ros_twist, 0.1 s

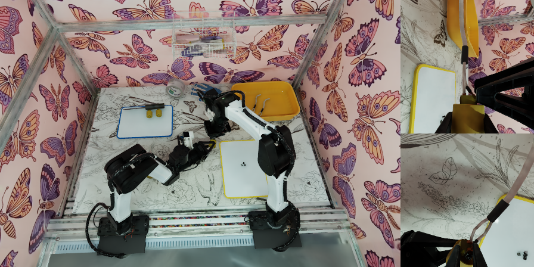R 337 -75 126, 0 18 -98, 25 -95 -17, 13. L 303 -68 106, 56 -81 -16, -1 -20 98, 31. Camera -150 -9 974, 51 -1 -86, -4 -100 -1

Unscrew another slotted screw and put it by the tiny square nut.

right_twist: {linear: {x: -0.003, y: -0.008, z: -0.001}, angular: {x: -0.04, y: 0.27, z: -1.40}}
right_gripper: {position: 0.014}
left_twist: {linear: {x: -0.004, y: -0.002, z: 0.003}, angular: {x: 0.01, y: 0.07, z: -0.01}}
left_gripper: {position: 0.000}
